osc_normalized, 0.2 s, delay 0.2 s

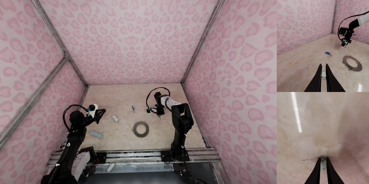R 340 -233 17, -1 0 -100, 100 8 -1, 14. L 277 215 215, 69 -70 -19, -71 -71 2, 11. Camera -101 -45 888, 63 0 -77, -2 -100 -1

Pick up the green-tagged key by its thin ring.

[0.002, 0.005, 0.061, 0.000, -0.002, 0.007, 1.00, -0.010, -0.024, 0.013, -0.001, 0.017, -0.008, 0.76]
